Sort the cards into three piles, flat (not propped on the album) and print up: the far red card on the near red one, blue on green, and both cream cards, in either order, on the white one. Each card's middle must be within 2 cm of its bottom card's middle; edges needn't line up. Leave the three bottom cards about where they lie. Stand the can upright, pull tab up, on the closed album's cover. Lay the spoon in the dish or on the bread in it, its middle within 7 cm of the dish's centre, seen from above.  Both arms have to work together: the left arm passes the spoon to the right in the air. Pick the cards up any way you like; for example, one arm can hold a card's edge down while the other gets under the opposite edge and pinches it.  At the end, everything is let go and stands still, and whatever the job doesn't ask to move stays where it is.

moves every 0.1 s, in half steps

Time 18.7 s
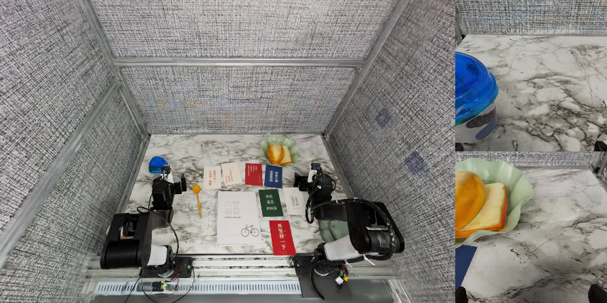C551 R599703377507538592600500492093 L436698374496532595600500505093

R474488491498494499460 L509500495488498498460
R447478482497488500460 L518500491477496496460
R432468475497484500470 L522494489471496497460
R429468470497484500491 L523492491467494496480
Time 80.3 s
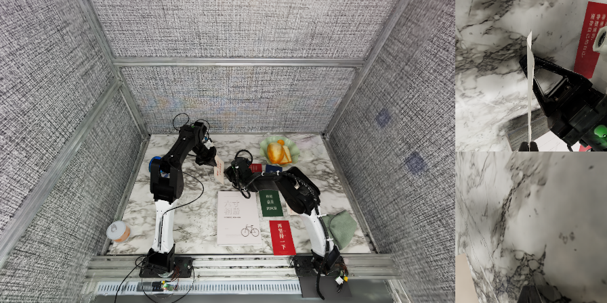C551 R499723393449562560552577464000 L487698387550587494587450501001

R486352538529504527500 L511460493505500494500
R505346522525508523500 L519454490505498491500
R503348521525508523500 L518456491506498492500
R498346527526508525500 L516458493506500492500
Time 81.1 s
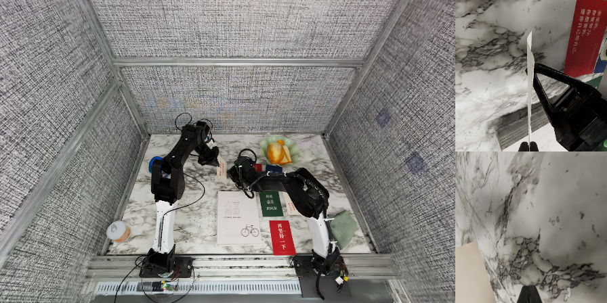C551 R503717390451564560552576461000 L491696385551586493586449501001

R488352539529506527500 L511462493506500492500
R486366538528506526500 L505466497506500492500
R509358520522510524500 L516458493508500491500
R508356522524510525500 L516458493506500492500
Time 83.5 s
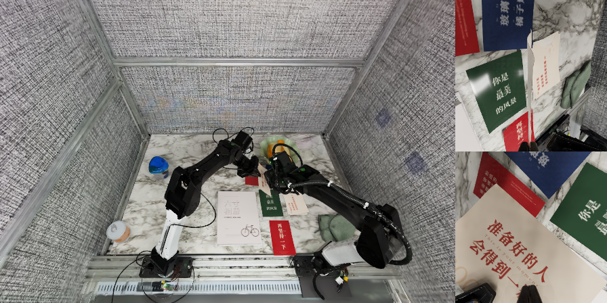C551 R548690358479587545538549422000 L540688365569571489572430497001

R551440464496514505500 L572496485504500483500
R561436457495516503500 L583506481503500481500
R543434471501512508500 L567506488503500484500
R543434471501512508500 L570520485502500486500
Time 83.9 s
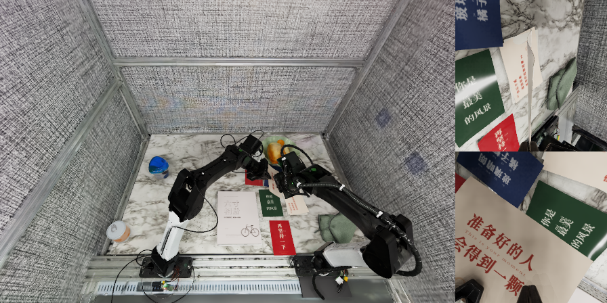C551 R558688350486592537534539415000 L551687361574567490566425495001

R547438466499514507500 L571538486499500486500
R556438458495516506500 L580550486499500486500
R540440471502512507500 L563546493499500489500
R541444466502512507500 L567544488499500489500
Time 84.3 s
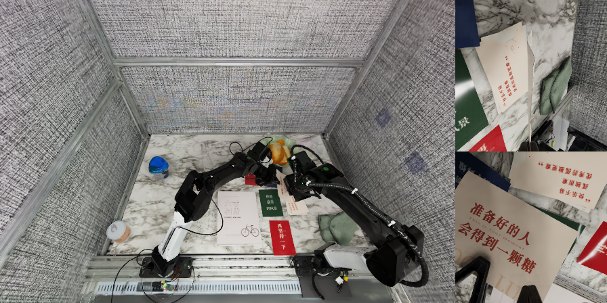C551 R567685343491595530529531409000 L561692357577563488563422495001

R545452462498512506500 L569542489502500486500
R558452455496514505500 L578550487502500486500
R542452468501510506500 L562546491502498488500
R538454467502508504500 L553548492501498490500
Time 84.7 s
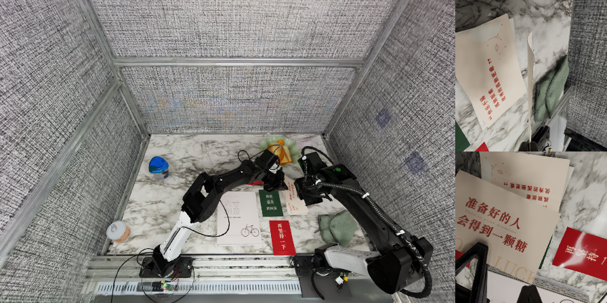C551 R576683336496598521521522405000 L571698353579559486559420495001

R537456468502506504500 L546540501503496490500
R540458471502508504500 L543540505505498488500
R535460474505506504500 L537544505504496493500
R525462479507502504500 L530540507504496493500
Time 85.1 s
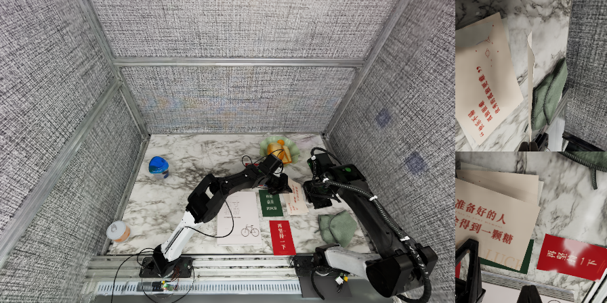C551 R583682330499599514516514402000 L576702352581556486556418496001

R515464489511500506500 L526530503505498494500
R506464499513498506500 L519528505505498494500
R498466509516498506500 L512530510504498495500
R493466515519498505500 L508536512
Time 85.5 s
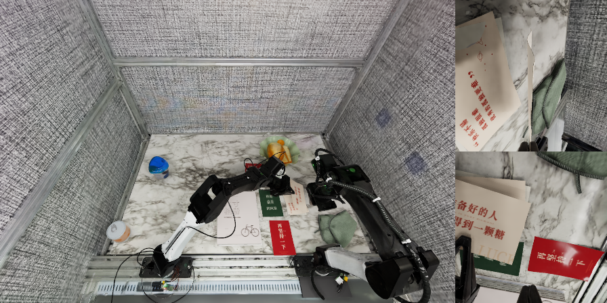C551 R585682327499599511516511402000 L579703351583555487555416495001

R493466515520498507500 L505542509
R492468516520500507500 L504544508
R493468518520500507500 L502544507
R493470515519500505500 L502538507
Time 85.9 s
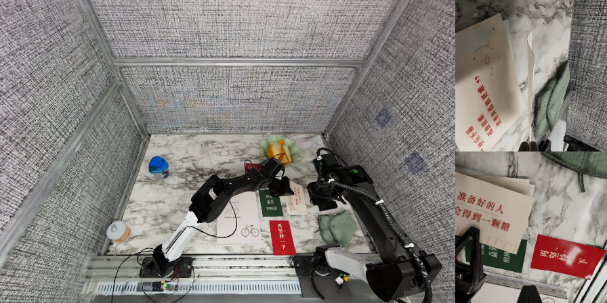C551 R585680328498599514516514402000 L579706352583555487554416495001

R494482513512500505500 L502532507
R495492509506500502500 L502526507
R499500507 L502524507
R499500507 L501524506
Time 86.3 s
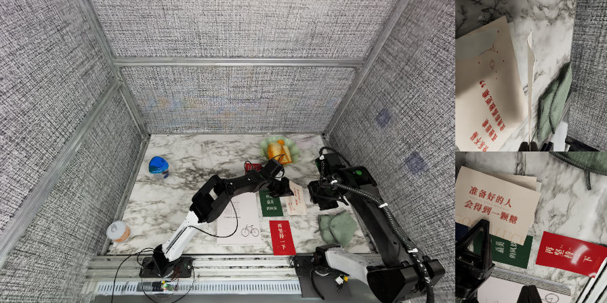C551 R584678328497598518516518403000 L579708352583554487554416495001

R499500504 L501516506
L499506504
L500496503
L502496501
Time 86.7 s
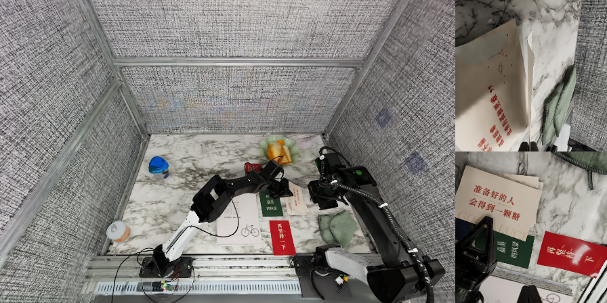C551 R584678329496598519516519403000 L579711352583554488554416495001

hold
hold
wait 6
R493504512504498501500 L497510500501500506540
R485508524512494502500 L497524500501500511540
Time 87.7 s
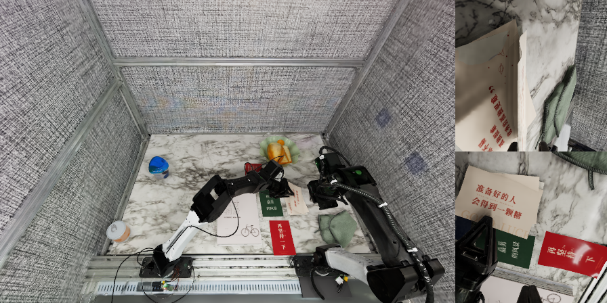C551 R584678330496598520516520403000 L579711352583555488555417495027

R479512535516492503500 L482526503499500520525
R474518538516492503500 L471522504497502526500
R474524538516492503500 L458516504493502530500
R474524541517492504500 L451512503490502531500
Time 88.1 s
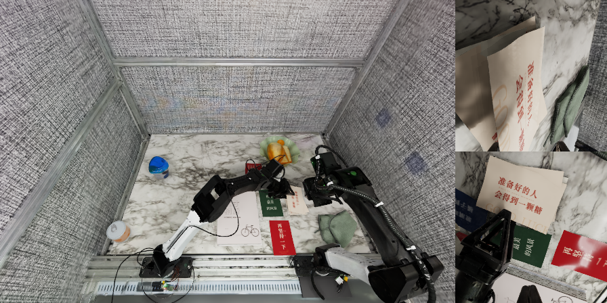C551 R580679335494596527519528406000 L577712352577563487563422496040

R475526542519492503500 L446502505490502531500
R474524544519492503500 L442492507489500529500
R471524544519490503500 L449470505488500527500
R473524545522490502500 L456454500489500522500
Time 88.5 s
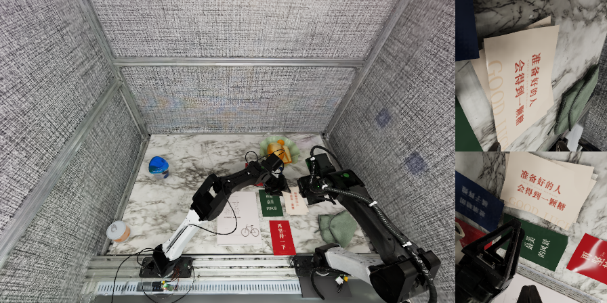C551 R577682341491593535523536410000 L572708354570570484571429499040

R467534556526490503500 L444454511497498526500
R461542566530486504500 L430464525503496531500
R460540570531486503500 L421474533506494531500
R457538576536486504500 L413488545512492533500
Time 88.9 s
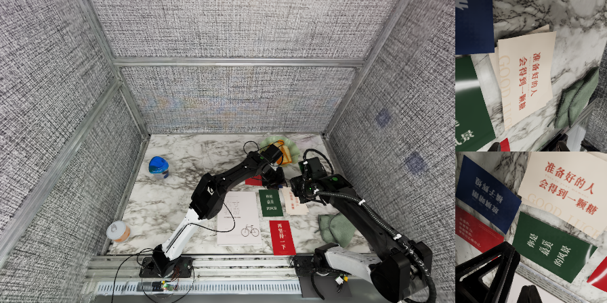C551 R571689348487589543527545415000 L565701358563577488577437499040

R453536581539484504500 L407502550515492536500
R455536579539484504500 L408502551517492535500
R455536582540484505500 L410502555522492534500
R455536585543484505500 L409506557522492534500
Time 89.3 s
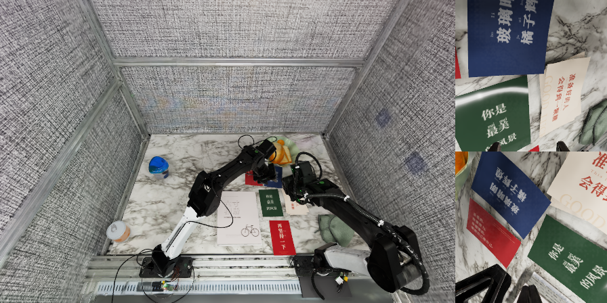C551 R565698357481583553531556423000 L553703366551586497586449499040

R454534584543484505500 L410506558523492532500
R451534581543482505500 L409508559523494532500
R451530581545482506500 L409510559523494532500
R449530580546482507500 L407516558524492533500
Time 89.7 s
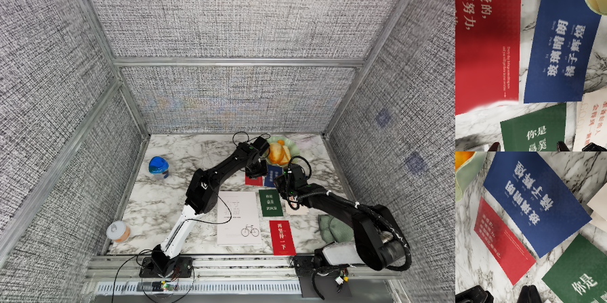C551 R559708367477575562535566433000 L542706376538592508592462498040

R460510560539486506500 L430510538518494525500
R462506555536486507500 L438514534515496523500
R463500550536486507500 L451504534517498517500
R464516546532486506500 L454504537518496515500
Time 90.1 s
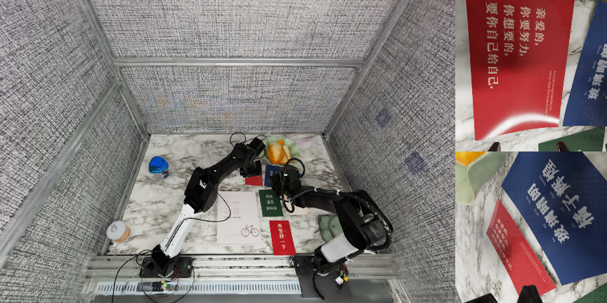C551 R555713375473566570536575444000 L535712380528595514596472499040

R470522533526488503500 L451508534516496516500
R473508527525488505500 L459498531514496512500
R478500521522490505500 L471496525512498507500
R481500513517492504500 L479498516509500505500
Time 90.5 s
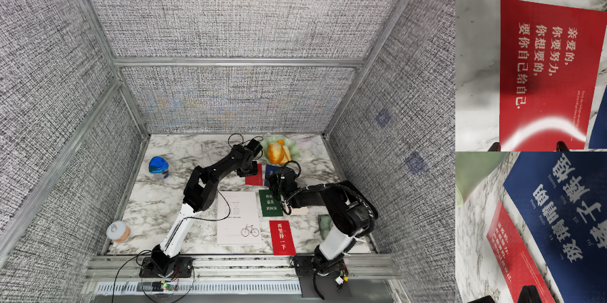C551 R553717380470560574536579450000 L531716384522596519597477499040

R488508505513492500500 L484500510507500504500
R490512499510494501500 L486500507506500502500
R491516498508494499500 L486498507
R493516496508494499500 L488498508
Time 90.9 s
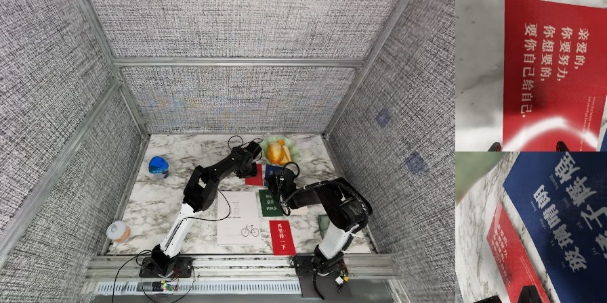C551 R552719381469559575536580452000 L530719384522596519598478499040

R493512496508494499500 L488494508
R494506495506494499500 L486490507
R494500495506494499500 L488488505
R494500495506494499500 L486486504
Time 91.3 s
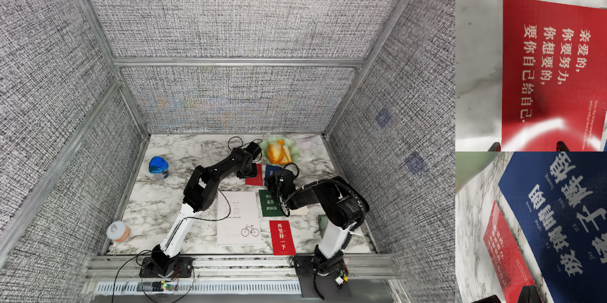C551 R552720381469558575536581453000 L530720384522595520597477499040

R494500495506494499500 L486484504
R492500494506494499500 L486484504
R495502493504496498500 L486484504
R497502495 L490484502
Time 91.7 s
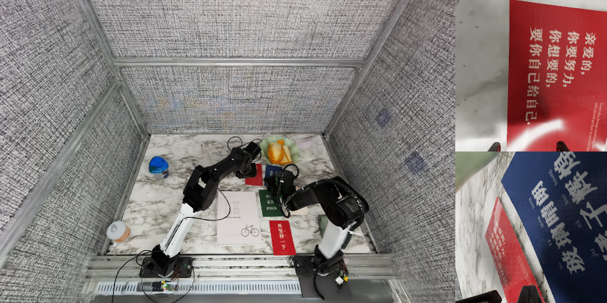C551 R551720380467557576537581455000 L529720385521595521598478499040

L493484499
L497486497
L500492497
hold
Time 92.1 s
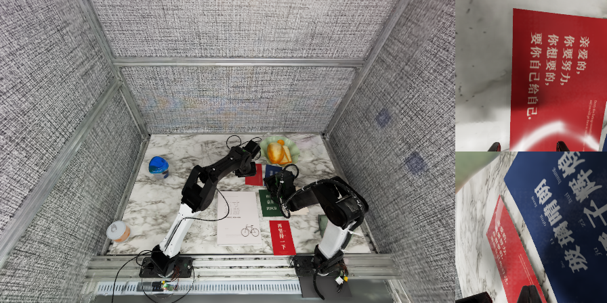C551 R551719380467556576537582456000 L529717385522595522598478498040

L500504497
hold
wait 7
R499508502496500499500 L502510501
R499516504491500498500 L499516502
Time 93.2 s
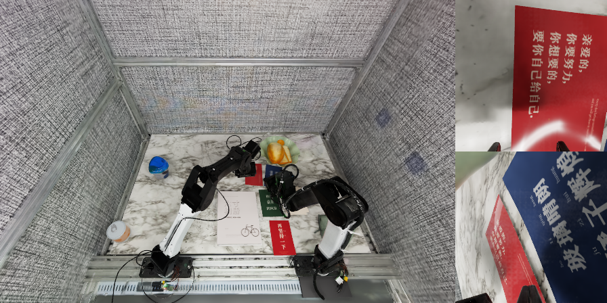C551 R551720380467557576537581455000 L528717385521595522598479499040

R499520504488500495500 L499520502501498498500
R498518509488500495500 L497526503
R497512510490500497500 L497526503
R497514510490500497500 L501520506
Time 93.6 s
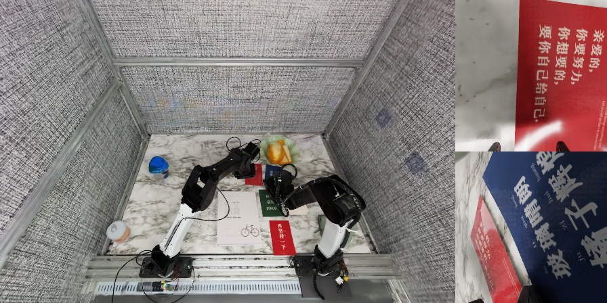C551 R551723380469561573539578451000 L528720384521595521598479499040

R498516506488500495500 L502520507503496497500
R500520503487500494500 L501524506
R501524498484500494500 L499522504
R501528496484500494500 L500524503501494498500
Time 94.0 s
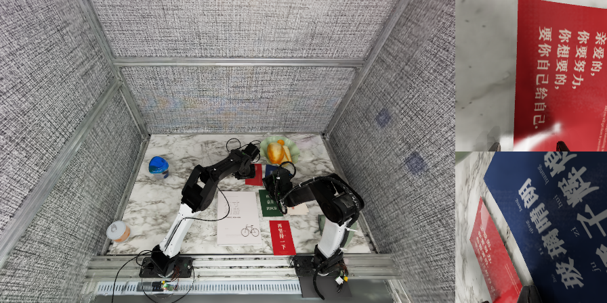C551 R550724382469563572540577450000 L528722385522595522598478498040

R504528493484500494500 L500522503
R505528488487500494500 L500518503
R506528487487500494500 L499516502
R506528487487500494500 L497516500
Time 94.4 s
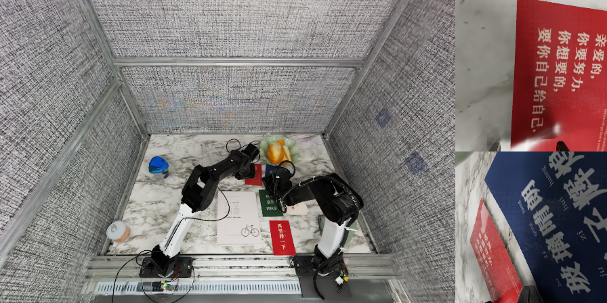C551 R550724383469563571540577449000 L528722385522595523597477499040

R506528487487500494500 L497516500
R506528487487500494500 L498516499
R507528485487500494500 L497516497
R507526482488500495500 L495514496
